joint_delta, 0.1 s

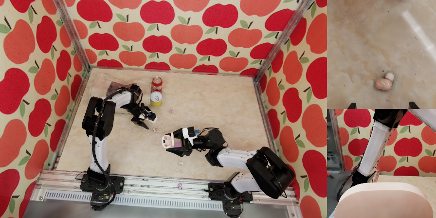R joints 42 78 18 69 -55 9, 135 4 221, -12 99 11, 99 12 -2, 59. L joints -14 116 79 -57 40 106, 312 111 47, -22 -60 -77, -89 45 -9, 50. Camera -182 24 974, 54 1 -84, 6 -100 2

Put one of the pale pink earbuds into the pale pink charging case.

R500500500500500500486 L500507502487509501499
